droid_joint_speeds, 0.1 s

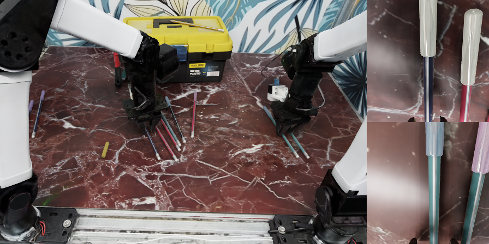R joints 2 98 56 -47 0 -12, 282 -294 19, -1 0 -100, 24 -97 0, 26. L joints -39 111 73 -52 -1 -65, 267 87 25, -1 0 -100, 42 -91 -1, 18. Camera -214 -4 534, 71 -1 -70, 2 -100 3

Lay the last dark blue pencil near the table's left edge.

[0.00, -0.15, 0.27, -0.39, 0.00, 0.00, 0.72, 0.00, 0.04, -0.07, 0.12, 0.00, 0.00, 0.81]
